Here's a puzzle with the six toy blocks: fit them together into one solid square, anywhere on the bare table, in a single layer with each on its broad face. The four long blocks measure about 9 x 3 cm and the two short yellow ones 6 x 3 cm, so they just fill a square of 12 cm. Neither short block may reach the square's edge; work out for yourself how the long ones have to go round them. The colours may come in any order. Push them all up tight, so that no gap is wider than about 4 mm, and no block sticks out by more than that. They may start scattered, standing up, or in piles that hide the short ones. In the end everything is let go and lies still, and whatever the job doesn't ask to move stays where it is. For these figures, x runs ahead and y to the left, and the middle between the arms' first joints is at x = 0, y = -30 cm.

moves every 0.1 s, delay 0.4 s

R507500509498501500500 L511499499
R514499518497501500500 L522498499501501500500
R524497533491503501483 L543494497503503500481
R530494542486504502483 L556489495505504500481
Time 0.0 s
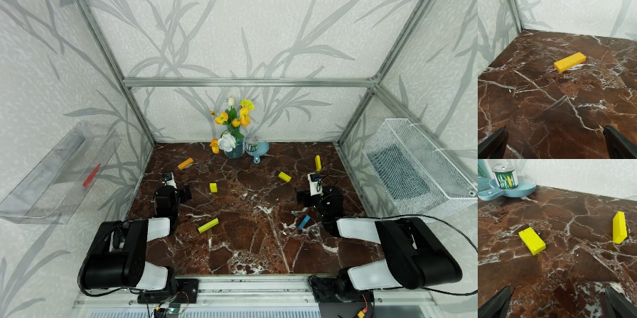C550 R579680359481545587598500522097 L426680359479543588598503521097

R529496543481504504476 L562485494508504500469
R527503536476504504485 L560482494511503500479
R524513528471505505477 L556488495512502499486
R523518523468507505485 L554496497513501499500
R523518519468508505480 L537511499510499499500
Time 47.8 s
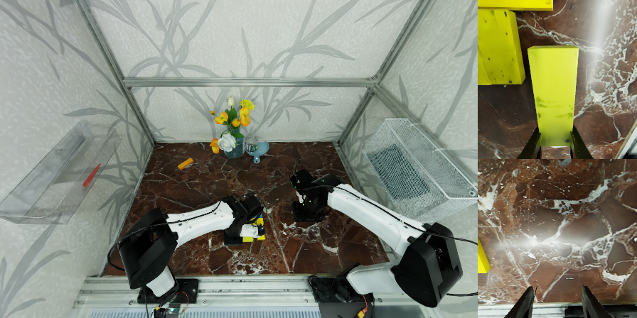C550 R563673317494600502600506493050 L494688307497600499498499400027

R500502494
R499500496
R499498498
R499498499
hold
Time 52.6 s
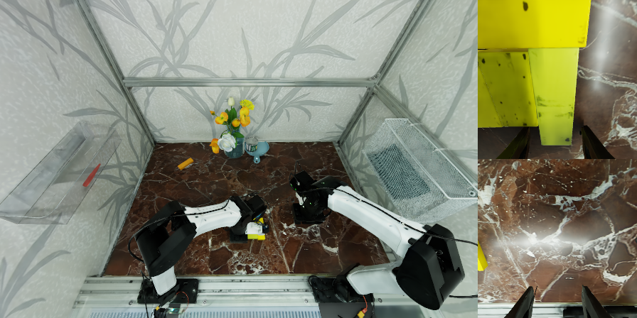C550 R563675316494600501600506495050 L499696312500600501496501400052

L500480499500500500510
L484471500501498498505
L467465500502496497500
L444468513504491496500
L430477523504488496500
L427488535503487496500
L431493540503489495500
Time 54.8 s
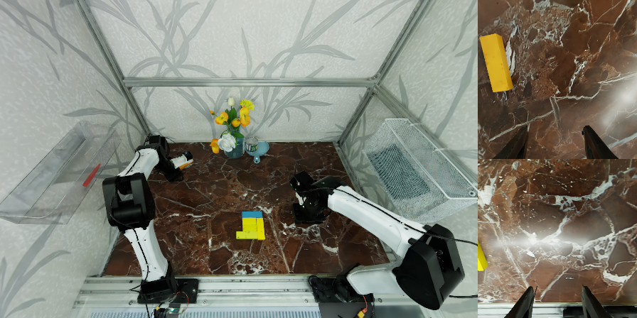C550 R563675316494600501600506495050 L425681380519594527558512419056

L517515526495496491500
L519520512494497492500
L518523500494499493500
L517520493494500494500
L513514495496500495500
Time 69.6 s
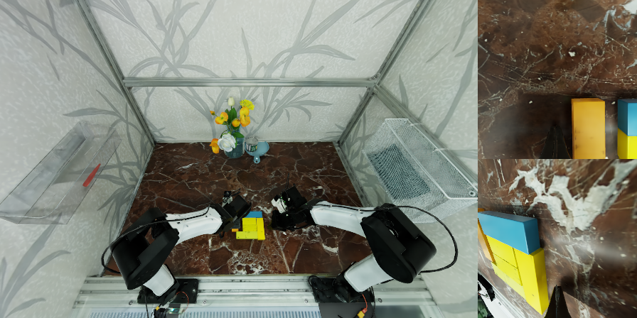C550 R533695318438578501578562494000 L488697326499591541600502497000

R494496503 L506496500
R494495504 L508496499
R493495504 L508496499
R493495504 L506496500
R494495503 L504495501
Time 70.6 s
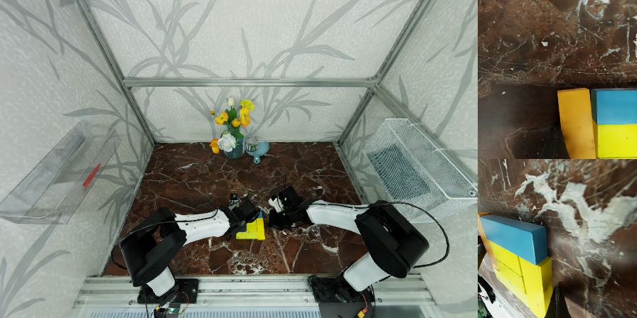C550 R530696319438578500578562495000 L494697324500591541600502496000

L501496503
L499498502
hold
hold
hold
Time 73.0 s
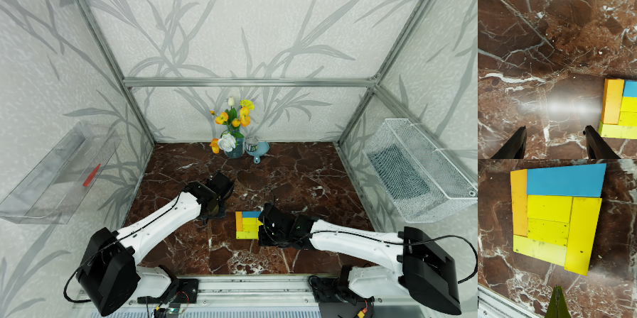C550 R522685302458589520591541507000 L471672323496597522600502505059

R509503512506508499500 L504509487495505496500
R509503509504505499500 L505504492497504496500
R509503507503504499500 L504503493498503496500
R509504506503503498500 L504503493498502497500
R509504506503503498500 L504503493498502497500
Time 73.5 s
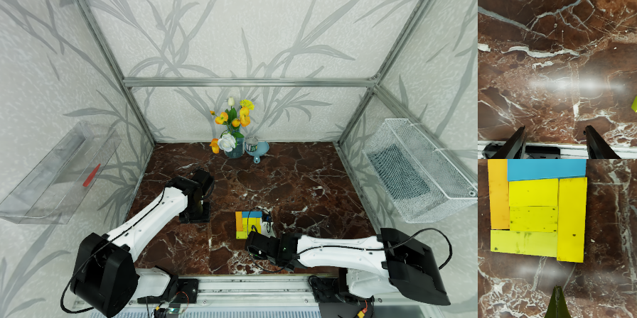C550 R522690298475589537596526502000 L460674316496600502600504500059

R507503505502503498500 L503502495499502497500
R504501503 L503500497
R502500502 L502499499
R502501501 L501498500
hold
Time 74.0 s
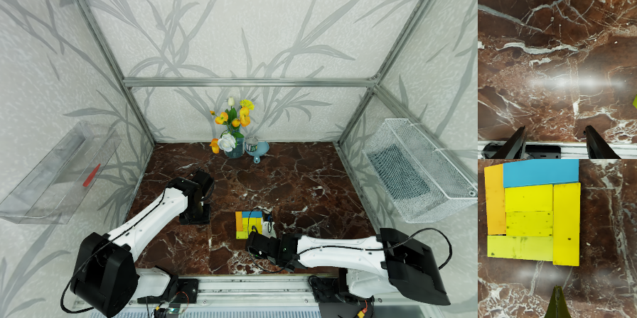C550 R523690299477589540597526500000 L460675314497600500600503499059

hold
hold
hold
R501507500
R501513500
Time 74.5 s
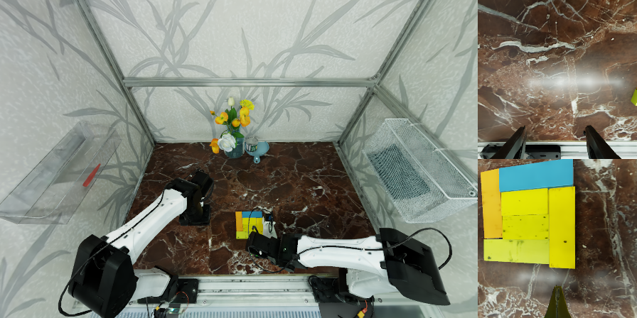C550 R524690300478588541597525499000 L461675314499600501600501497060

R500513500
R498510500
R495505501
R495502501
R496501501
R497500501
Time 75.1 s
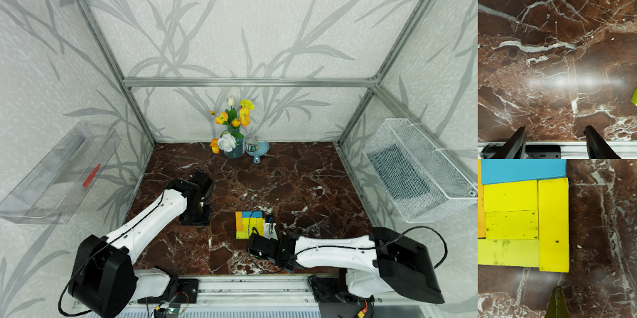C550 R525694300480589541597523498000 L460675314499600500600501497060

R498500500
hold
hold
R499500502
R499500505
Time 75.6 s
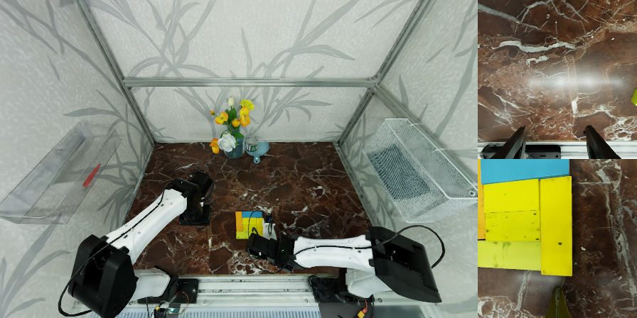C550 R524695300478589541597524498000 L460675314499600500600501497060

R499501508
R498501508
R497500505
R496498503500497501500
R495496502500497502500
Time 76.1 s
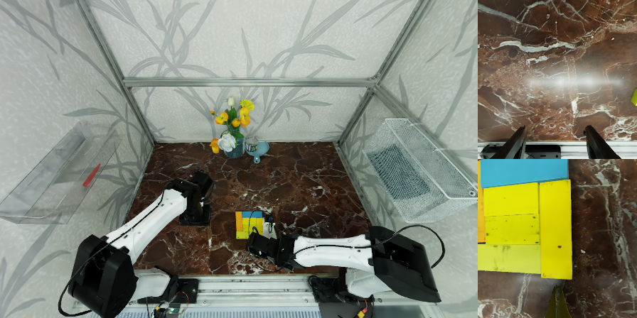C550 R524695301479588541597525497000 L460675314499600500600501497060

R495496501499497502500
R495497500
R495497499
R495497499
R495497499
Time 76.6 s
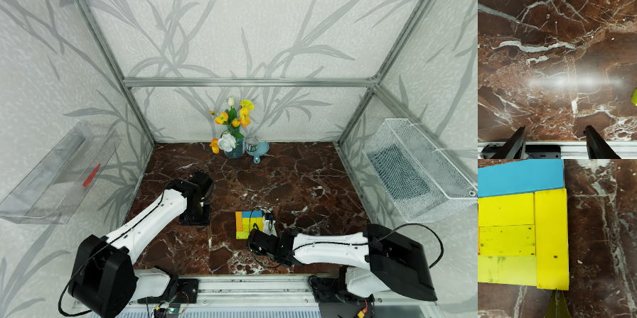C550 R525696304479588542597524497000 L460675314499600500600501497060

R496497499
R496496499
R497496500
R497496501
R497496501
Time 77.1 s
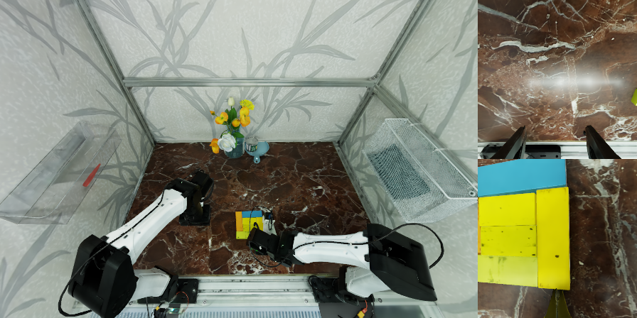C550 R525696304479589541597524498000 L460675314499600500600501497060

R498496501
R498496501
R498496501
R498498501
hold
hold
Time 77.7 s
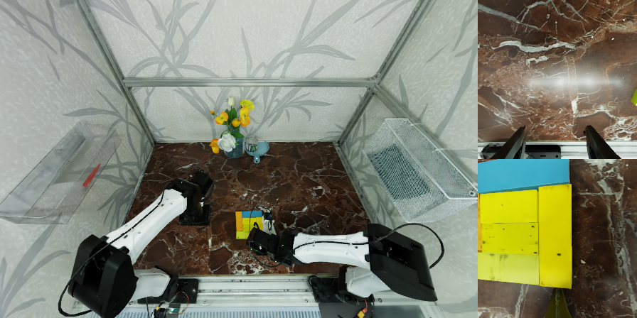C550 R524696303478589540597525499000 L460675314499600500600501497060

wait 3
R501501498
R501501496
R501500493
R502499491
R502489492
R502479494
R514466502498501498514
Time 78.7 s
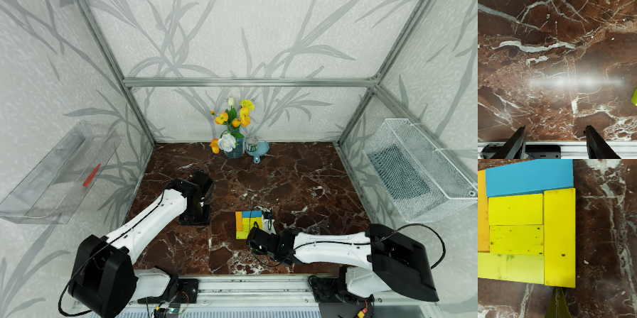C550 R524695303477588541597526499000 L460675314499600500600501497060

R526459507494501496514
R549459513486500492540
R567462516480498488530
R579470514474495485533
R582476507471491484518
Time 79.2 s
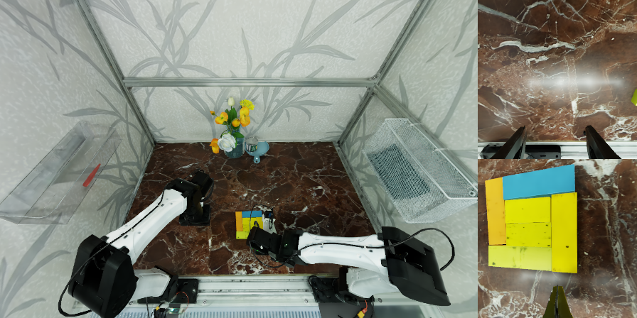C550 R524687303475588540596528498007 L460675314499600500600501497060

R574491501470489485510
R565503496470488488500
R540519488476488491500
R519525484483488495500
R503519484490490498500
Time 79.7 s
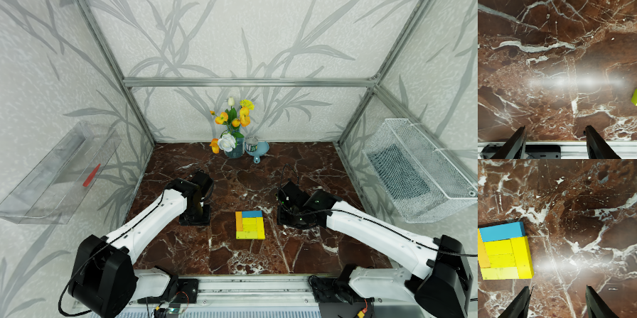C550 R549669318486596525597519485059 L460675314499600500600501497060

R500515486493493499500
R500511490494496499500
R499510491495497500500
R500510491495498499500
R500510491495498499500
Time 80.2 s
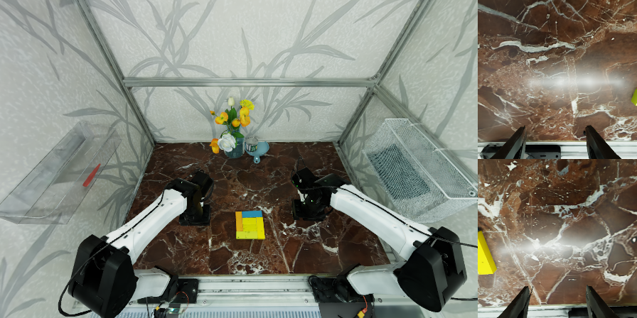C550 R562672318493600506599508489059 L460675314499600500600501497060

R500509492495499499500
R499506495497499500500
R499502497
R499500498
hold
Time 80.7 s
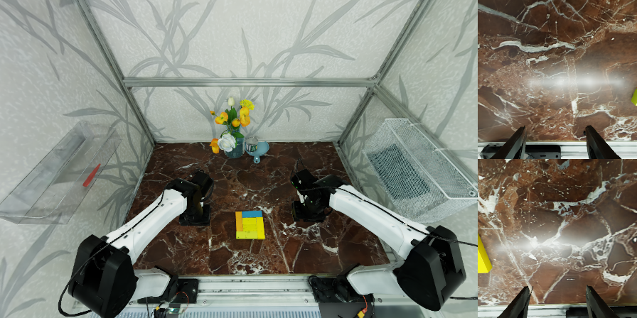C550 R563673317494600503599507491059 L460675314499600500600501497060

hold
hold
hold
hold
hold
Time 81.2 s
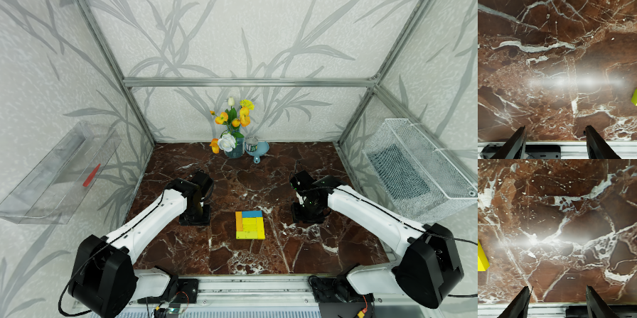C550 R562674316493600501599507492059 L460675314499600500600501497060

hold
hold
hold
hold
hold
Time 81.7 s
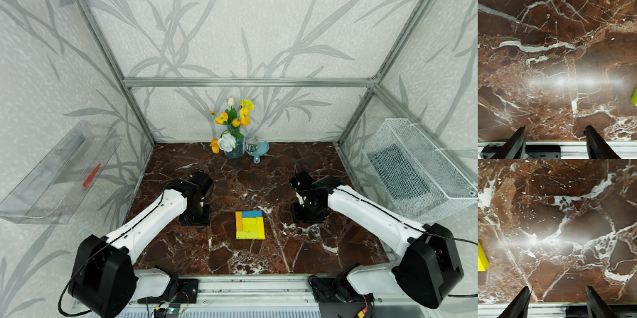C550 R562675316493600501599507492059 L460675314499600500600501497060

hold
hold
hold
hold
hold
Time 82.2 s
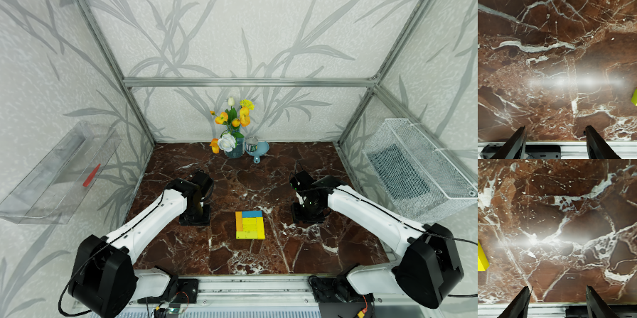C550 R562675316493600501599507492059 L460675314499600500600501497060

done
